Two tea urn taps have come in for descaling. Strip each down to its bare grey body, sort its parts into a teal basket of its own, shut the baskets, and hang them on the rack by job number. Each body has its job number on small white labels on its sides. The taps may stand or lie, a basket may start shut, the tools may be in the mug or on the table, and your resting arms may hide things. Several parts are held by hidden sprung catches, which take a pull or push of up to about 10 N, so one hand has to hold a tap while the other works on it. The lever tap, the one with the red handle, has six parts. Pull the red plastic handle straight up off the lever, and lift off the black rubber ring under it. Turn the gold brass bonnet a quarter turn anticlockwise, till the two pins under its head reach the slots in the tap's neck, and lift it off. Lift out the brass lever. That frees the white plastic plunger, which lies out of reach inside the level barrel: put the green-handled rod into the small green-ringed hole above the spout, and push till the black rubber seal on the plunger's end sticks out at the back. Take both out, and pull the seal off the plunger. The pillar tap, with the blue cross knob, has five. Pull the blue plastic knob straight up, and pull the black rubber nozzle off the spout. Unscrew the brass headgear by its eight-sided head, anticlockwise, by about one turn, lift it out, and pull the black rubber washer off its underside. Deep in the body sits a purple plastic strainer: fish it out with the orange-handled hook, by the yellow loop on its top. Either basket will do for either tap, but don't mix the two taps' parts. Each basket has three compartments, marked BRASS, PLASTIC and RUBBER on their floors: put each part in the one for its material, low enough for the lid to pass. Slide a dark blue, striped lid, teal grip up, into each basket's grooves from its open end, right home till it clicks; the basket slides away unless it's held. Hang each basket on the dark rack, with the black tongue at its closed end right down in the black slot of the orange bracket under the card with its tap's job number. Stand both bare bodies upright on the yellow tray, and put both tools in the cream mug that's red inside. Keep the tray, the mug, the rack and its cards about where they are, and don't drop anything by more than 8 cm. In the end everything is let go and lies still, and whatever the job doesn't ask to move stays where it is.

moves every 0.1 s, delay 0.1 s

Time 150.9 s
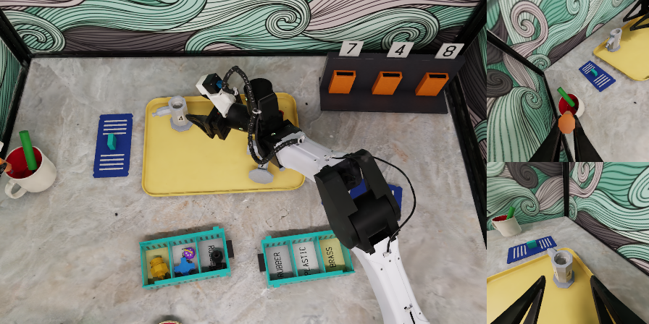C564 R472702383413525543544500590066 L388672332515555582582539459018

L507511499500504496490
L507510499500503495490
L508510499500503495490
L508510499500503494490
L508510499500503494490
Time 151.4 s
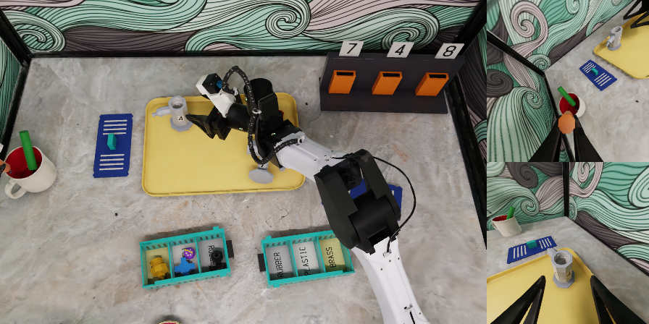C564 R472702383413525543544500590066 L388673332515554582581540458018

L506508499500502495490
L504505500500501497490
L502501500
hold
hold
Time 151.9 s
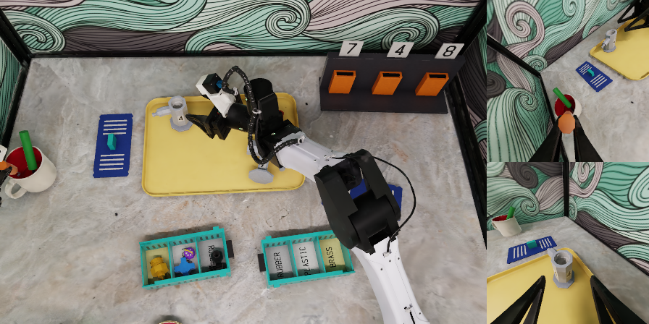C564 R472702383413525543544500590066 L389675331519554582582537456018

hold
hold
R506501486499497496489 L497507504
R511502471499494493489 L493513509
R514503460498492490494 L491518512
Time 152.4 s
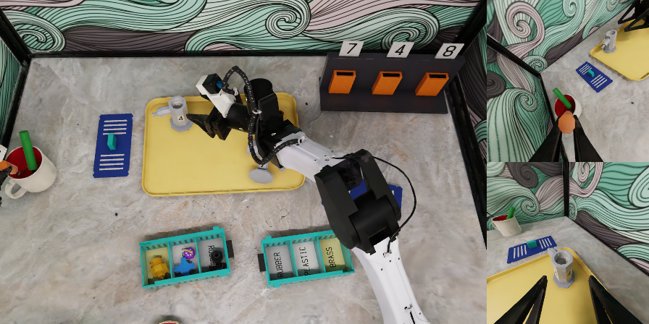C564 R472702382413526542544500590058 L389676332520553582582537456018

R515503454498489489500 L491520512
R515505451498487488500 L491519511
R515513450496487487500 L491518510
R515517447495487487500 L491519510
R516519446494487486500 L491519510
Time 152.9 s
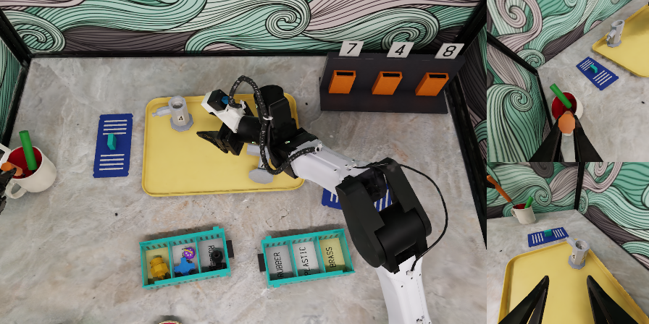C564 R478699368414536535535494593056 L386685335520554582583535456018

R517520446493487487500 L491519510
R517518445493486487500 L491519511
R517519443493486486500 L491520511
R516520442493486486500 L491519511
R516520439492485486500 L493512508
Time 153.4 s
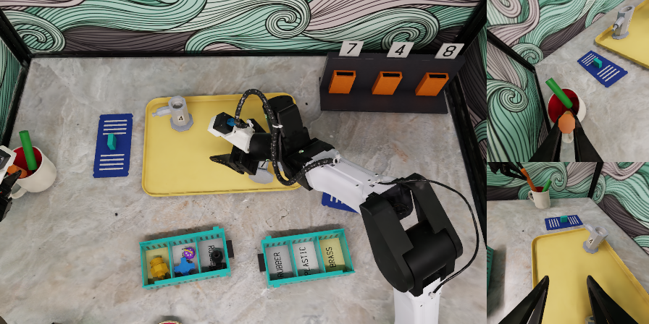C564 R485699353416549526524491597056 L383694338520554582583534456018

R517521438491485486500 L496504505
R518522440491486486500 L499504502
R520522438491486486500 L499504501499500501519
R521522437490486486500 L499504501498500501519
R521522439490487486500 L500503500498500501516
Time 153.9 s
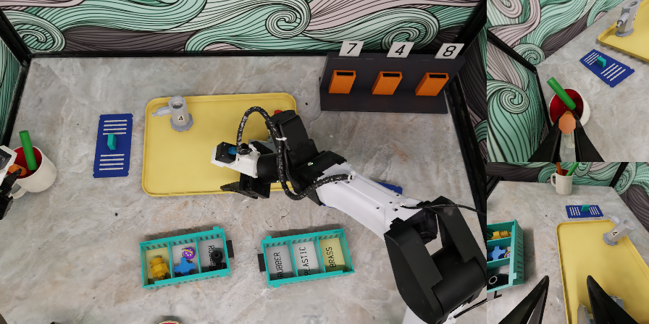C564 R490699337421560514510490599056 L382696340520552583582537457027

R522522439490487485500 L500502500
R524523439490488484500
R524524440490488484500
R526524440490489483500 L497492493
R527524439490489483500 L495483487
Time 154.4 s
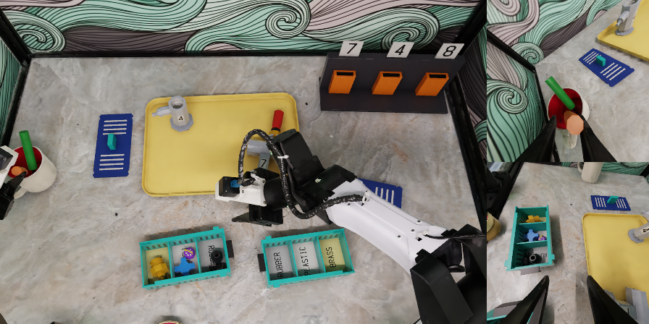C564 R496700320428569502495492600056 L382697340520554582583536456035

R528524440490489483500 L494474483
R523522454491492486500 L492461479
R519521468491495489500 L493456475503501501500
R515520478491497491500 L498466481503502499500
R514520480491498492500 L514472496501499496500
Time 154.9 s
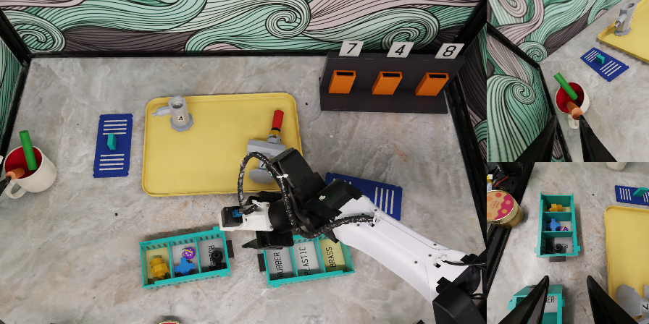C564 R500701308435576496486494599056 L378688333517555582583538458035

R512519481492498493500 L529476509499496493500
R511518482492498494500 L532474516499494492500
R510516484493498494500 L531479519498489491500
R507511489495498496500 L526487522497486491500
R503507493496499498500 L524491523498485492500
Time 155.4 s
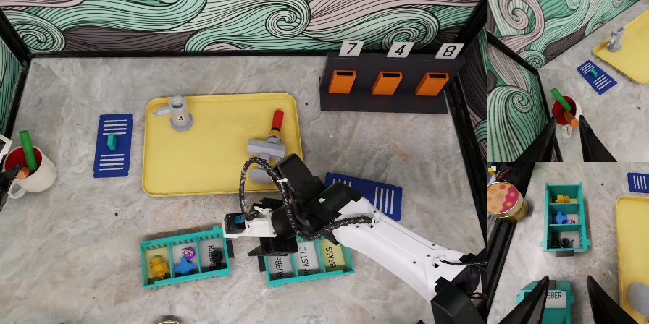C564 R503704304439579491485499599056 L390680338519555581585532459035

R501505496 L523497523498483492500
R500504498 L521501523499482492500
R499503499 L519501524500482493500
L517505525501482493500
L516510526501482493500
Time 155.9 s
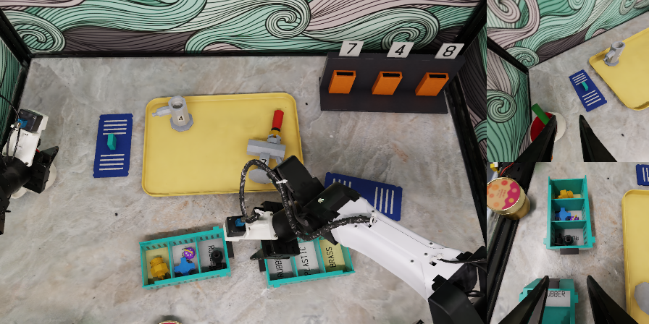C564 R504705303441580489484502599056 L404682347515559579592521467035

L514515525500482493500
L513520524500482493500
L511521523501482493500
L509521522502483494500
L507524521502483493500
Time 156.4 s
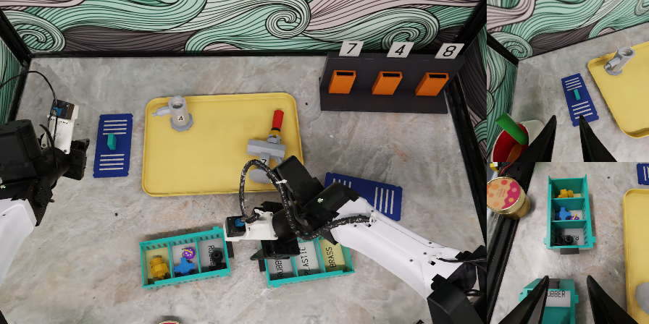C564 R504705303441580489484502599056 L415692355508563577597512480035

L506524520503483494500
L505523518504484494500
L501513514505487495500
L498508512506488496500
L496505511506489496500
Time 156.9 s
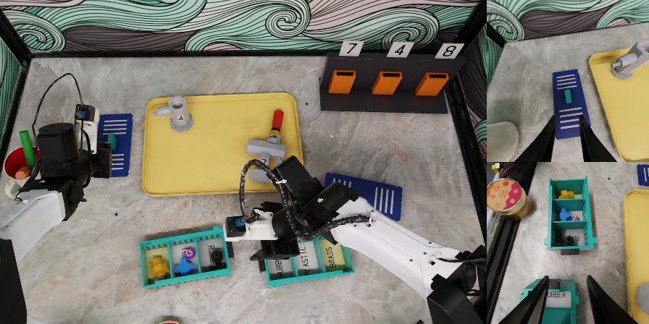C564 R503705303441580488484502599056 L420705359502566575600505493035

L498508510505491497500
L499509508504492497500
L498507507504493498500
L498503507504494498500
L498503506504494498500
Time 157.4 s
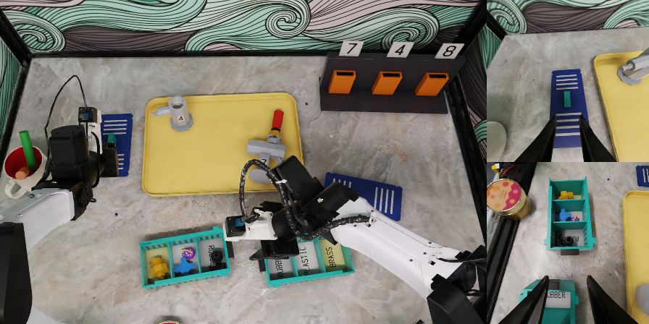C564 R503705303441580489484502599056 L421710361499566575600502500035

L498503505504495498500
L499504505504495498500
L498503504503495499500
L498501504503496499500
L497498504503497500500
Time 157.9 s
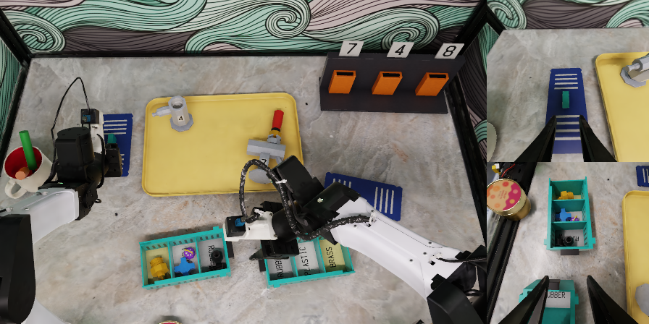C564 R503705303441580489484502599056 L422713362498566575600500503035

L496496504504497500500
L496496503504497500500
L496496503504497500500
L496497503503497500500
L497498502502498500500
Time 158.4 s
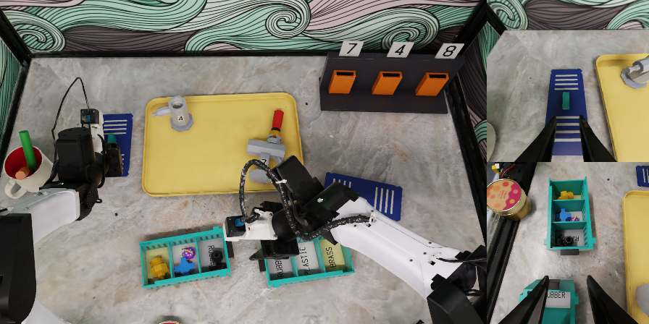C564 R503705303441580489484502599056 L421712362497565576600500504035

L498498502
hold
hold
hold
hold
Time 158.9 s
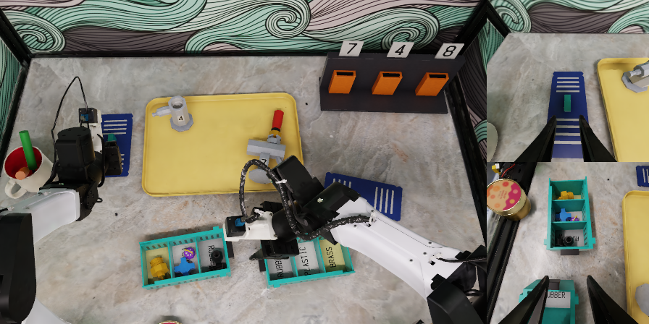C564 R503705303441580489484502599056 L421712363496563577600500506035

hold
R493506501500499501500 L499510508501501500500
R486511502 L499519515502501499500
R486510501 L499517515
R486510501 L501511518504502499500
R488507503 L501500522507502499500
R489509503 L501499524507502499500
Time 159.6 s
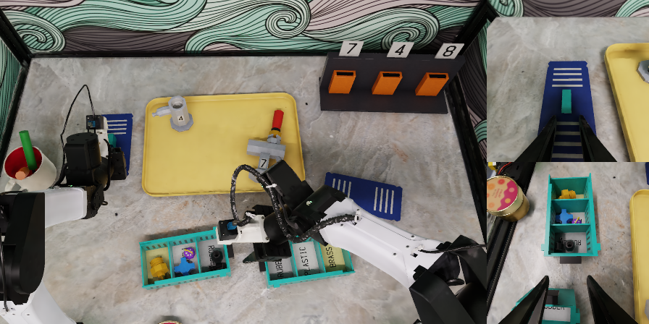C564 R499709302441579487482503598056 L421722364496566575600500506035

R491510502 L500500521505501499500
R492509502 L500499514503501500500
R493507503 L500499508
R493507504 L500499504
R494507504 L501499503
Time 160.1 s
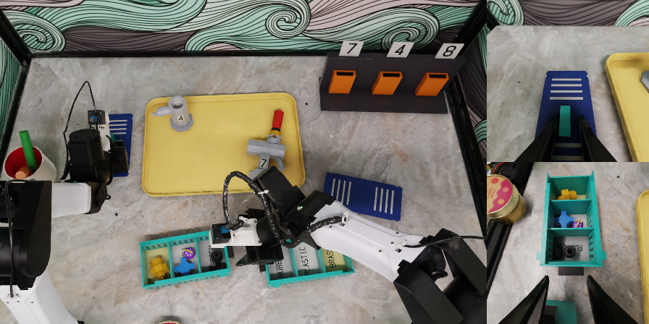C564 R496713302440579486482503598056 L421722369496562579600499506035

R494508503 L501499503
R495508503 L501499503
R496506504 L500499502
R498504505
R500502505
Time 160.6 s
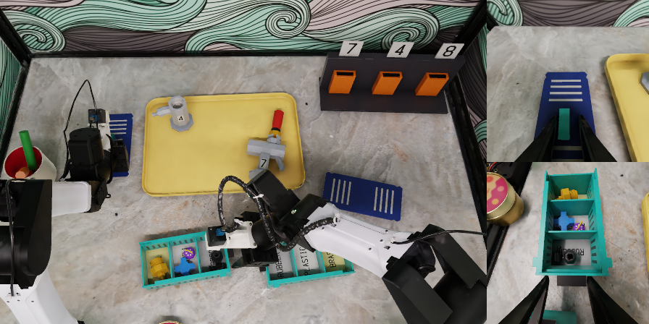C564 R494716301440578486482504598056 L421722370497562579600499505035

R500501505
R501501504
R501501504
R501501504
R501501503
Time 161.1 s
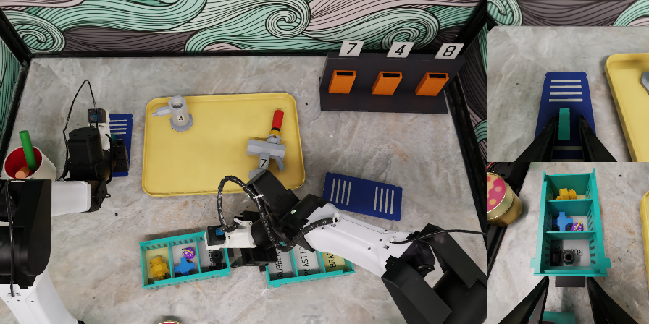C564 R494716302439578487482503598056 L421722370497562579600499505035

R501501502
hold
hold
hold
hold
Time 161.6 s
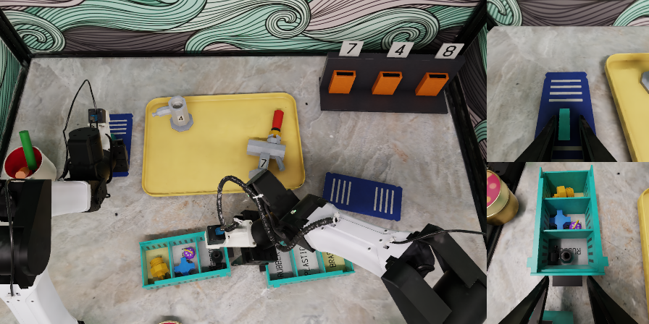C564 R494716302440579488483502599056 L421722370497562579600499505035

R500499500499500501460 L500499500500500499464
R500499500499500501460 L500499500500500499464
R500499500499500501464 L501499500500500500486
R500499500499500501465 L502500500500501499489
R500499500499500501465 L502500500500500499489
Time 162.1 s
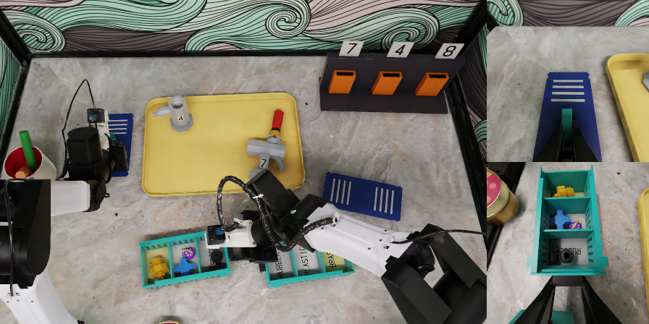C564 R494716302440579488483502599036 L420722370496562579600499505012

L502500500500500499489
hold
R499499498
R499500498
R499500498
R499500498
R499499498
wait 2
R499486499 L500485499
R500472499 L500470498
R507457503500498500490 L500455486500509500490
R514443508501497501490 L498442478503517501490
R522435517503495503490 L498440468504524502490
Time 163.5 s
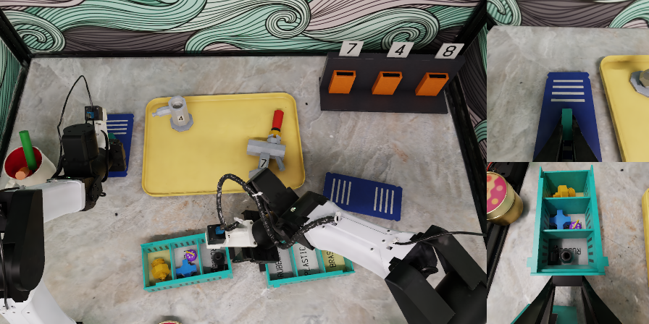C564 R496713301443581485483506598036 L421715368501563577600497502012

R528434523504494505490 L500450457501528504490
R529442519504492505490 L508467453498529504490
R530452512503491504490 L513477453497528503490
R526458506502491503490 L514484457497526503490
R525459506502491504490 L514485457497525503490
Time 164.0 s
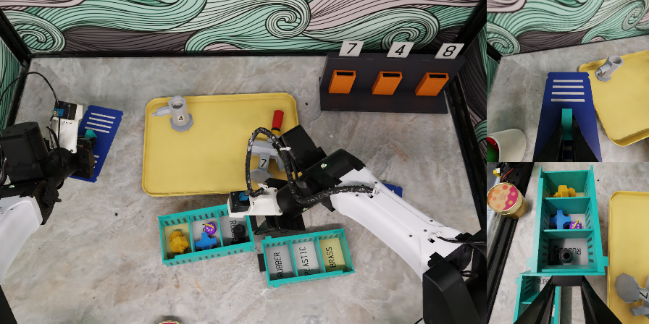C564 R507698312443581486482505598036 L419693355521560577597497476012

R525458508503491505490 L514483457498525502490
R524461508502491505490 L513479460500524502490
R516471502501493504490 L514474461502525502490
R506481496499493503490 L515472461503525502490
R500488491498495503490 L515474461502524502490
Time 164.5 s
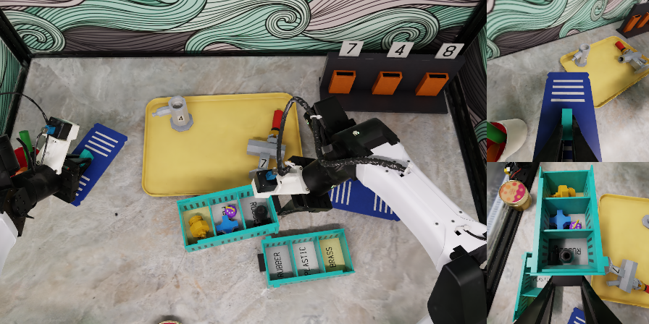C564 R517689318443581486478502597036 L421687340539563568588496453012

R498488493499496504490 L516476458502525501490
R496486496500497504490 L518477456501525500490
R496485496500497504490 L518479456501525500490
R496486497501498504490 L521480453502525499490
R497490498501498503490 L523481451502525499490
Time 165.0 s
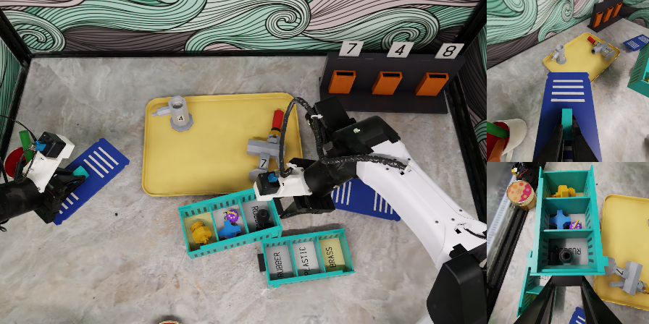C564 R517688316443580482475503597036 L424678327553564556574498433012

R499494498 L524483452501524498490
R500496499 L527484452501525498490
R500496501 L529486451501525497490
R500498501 L529489452501523497490
R500498501 L532494457501522496490
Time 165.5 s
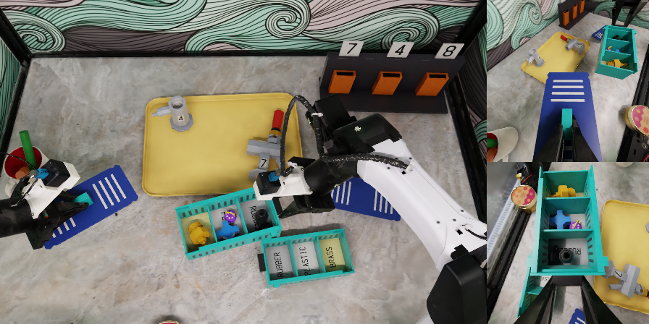C564 R516686316442579481473503596036 L431673312564565541554499416012

L533499464501521496490
L532503469500519495490
L529506473498516495490
L524508480498511495490
L520508486498508495490
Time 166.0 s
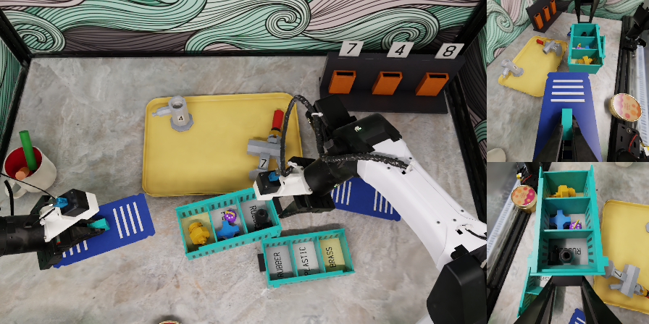C564 R516686316442579481473503596036 L440674302571565527535501406012

L517509490499506495490
L513508493499504495490
L512507494499503495490
L513506495498503495490
L513505495498503495490
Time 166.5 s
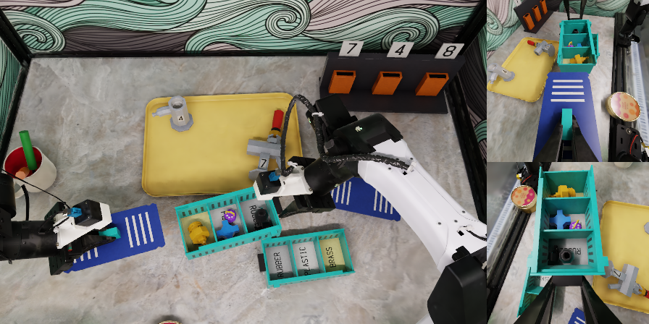C564 R516686316442579482473502596036 L444677299572565523529502404012

L512505495498502495490
L510503495498501495490
L508501494498501495490
L507500495498501495490
L507500494497501495490
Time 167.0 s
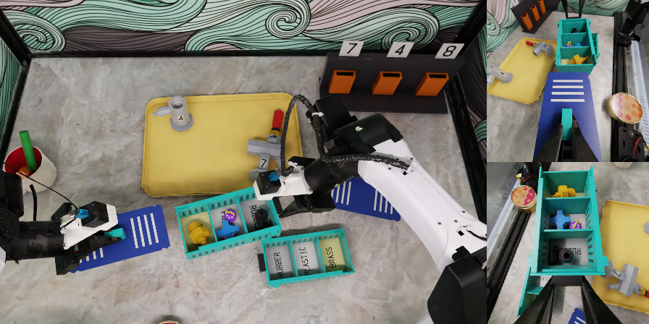C564 R516686316442579482473502596036 L445678300572565523528502404012

L507500494497501495490
L507500493497502495490
L506500494498502496490
L505500495498501497490
L503500496
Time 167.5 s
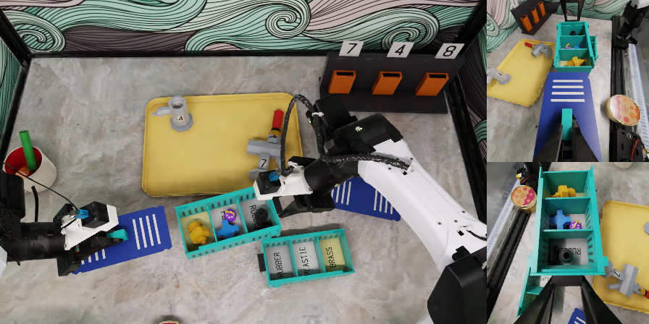C564 R516686316442579482473502596036 L446678299574563522528500404012

L502500498
hold
hold
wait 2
L506502497
L511504495500500502490
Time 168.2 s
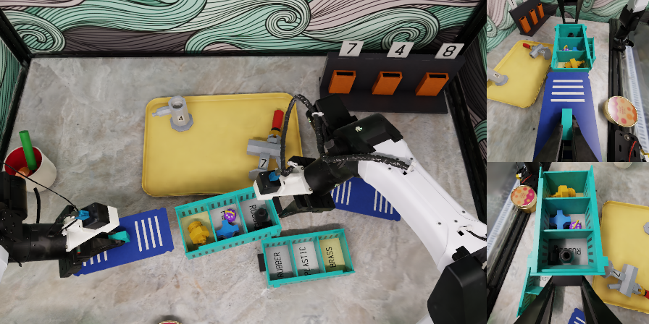C564 R516686316442579482473502596036 L447678298576562520527498404012

L510504496
L503502502500497502490
L498503506500496502490
L497504506500497502490
L497503505500498502490
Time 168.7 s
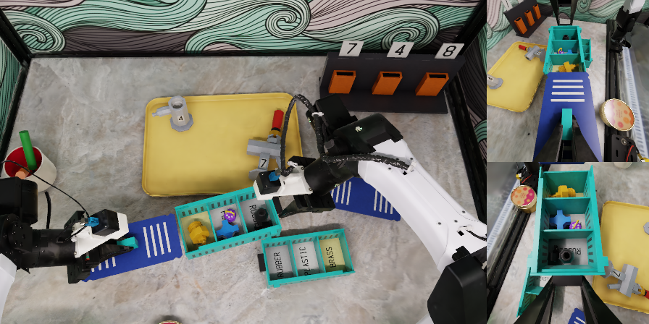C564 R516686316442579482473502596036 L451679296576562519526498404012

L500502505501498502490
L503502506501499502490
L505502506501499502490
L505503507501498503490
L502503507501498503490
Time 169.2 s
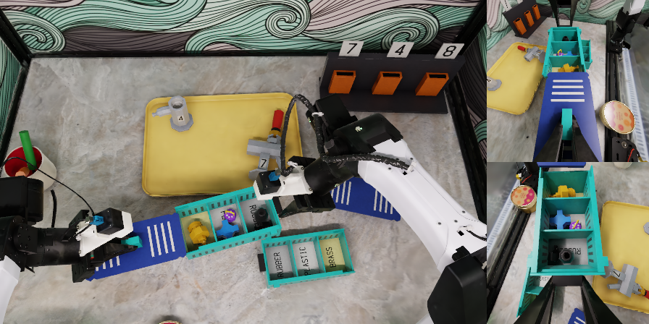C564 R516686316442579482473502596036 L453679296576562519526497403012

L502504507501497503490
L502505508501497502490
L501505507501498503490
L501505507502498503490
L502506508502498502490
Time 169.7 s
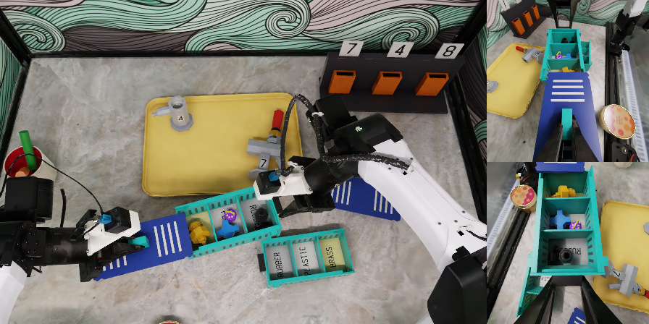C564 R516686316442579482473502596036 L456679296577561518526496404012

L501506507502498502490
L498504507502498503490
L497503507502498503490
L497503506502498503490
L497503506502498503490
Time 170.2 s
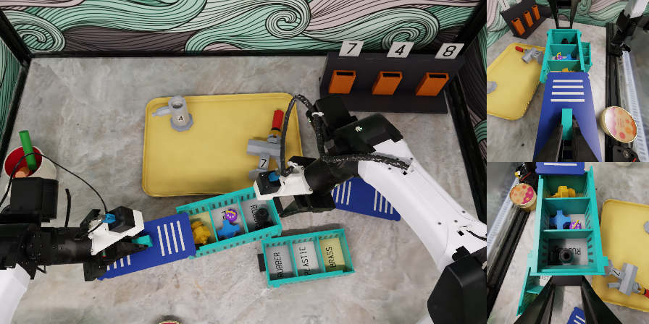C564 R517686316442580482473502596036 L457680297577561519527496404012

L496503506502498503490
L496502505502499503490
L497502504502499503490
L497502503501499503490
L497502502
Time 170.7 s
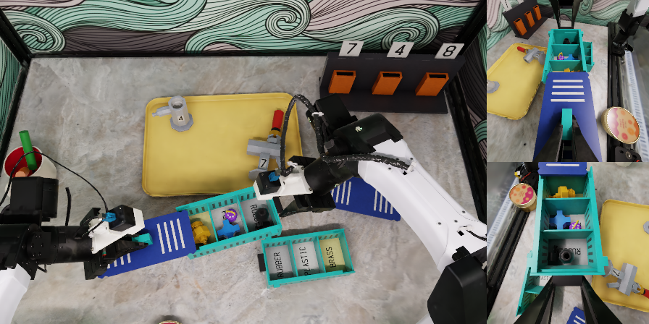C564 R517686316442580483473501596036 L457680298576561520528497404012

L498502501
hold
hold
hold
hold
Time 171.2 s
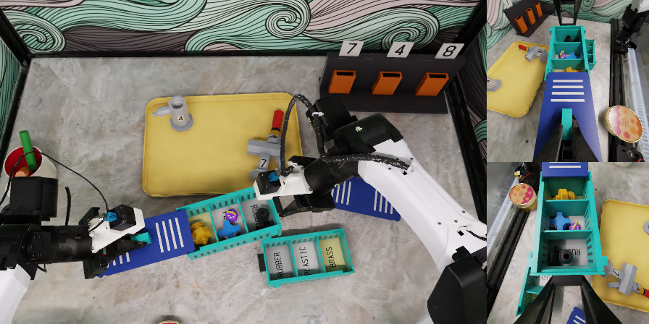C564 R517686316442580483473501596036 L456681298575563521528498404012

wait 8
L504501500501500498490
L509503501501499497490
L514504502501499495490
L517503503501499494490
L519501506501499495490
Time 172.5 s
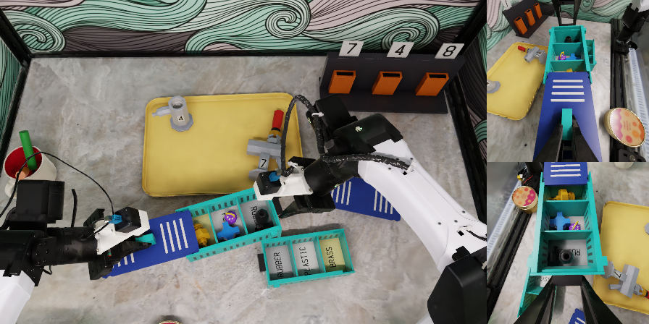C564 R516685316441579481473503596036 L458682298575562522528499404012

R500501502 L522500508500499496490
R500501502 L525498509500499496490
R500501502 L527497510501499496490
R500501502 L531497512501499496490
R499500502 L535495513502499497490
